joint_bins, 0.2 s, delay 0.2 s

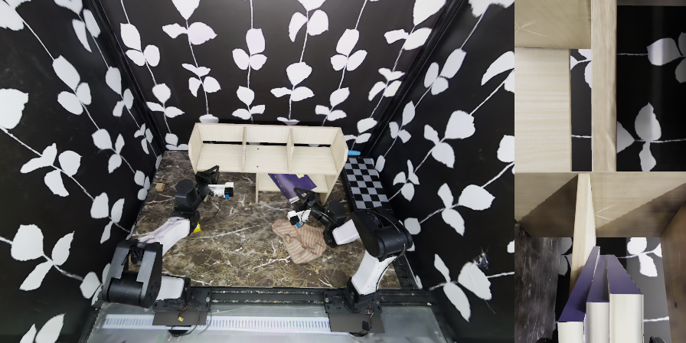R joints 15 105 25 78 -30 -90, 375 -122 136, 72 70 -3, 4 1 100, 59. L joints -7 79 35 42 16 91, 414 208 244, 92 -39 -3, -3 1 -100, 12. Camera -113 52 893, 63 -1 -78, 1 -100 2

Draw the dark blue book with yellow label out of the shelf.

126 112 115 115 140 142 254 127 128 127 129 126 127 0
